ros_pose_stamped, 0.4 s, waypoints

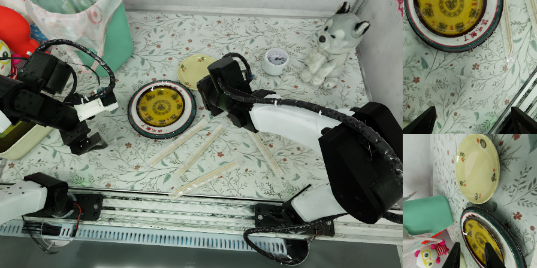R 328 -49 113, 63 47 -62, -51 -36 -78, 27. L 171 214 133, 17 -29 -94, -84 -54 1, 91. Camera -98 -76 717, 43 3 -90, 6 -100 -1
right_pose: {position: {x: 0.3282, y: -0.0488, z: 0.1132}, orientation: {x: -0.803, y: 0.408, z: -0.192, w: 0.389}}
right_gripper: {position: 0.0272}
left_pose: {position: {x: 0.1714, y: 0.2139, z: 0.1333}, orientation: {x: 0.865, y: -0.473, z: 0.147, w: 0.084}}
left_gripper: {position: 0.0909}

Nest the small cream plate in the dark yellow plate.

right_pose: {position: {x: 0.3715, y: -0.0738, z: 0.0785}, orientation: {x: -0.793, y: 0.458, z: -0.200, w: 0.350}}
right_gripper: {position: 0.0304}
left_pose: {position: {x: 0.1713, y: 0.2137, z: 0.1334}, orientation: {x: 0.865, y: -0.473, z: 0.147, w: 0.085}}
left_gripper: {position: 0.0912}
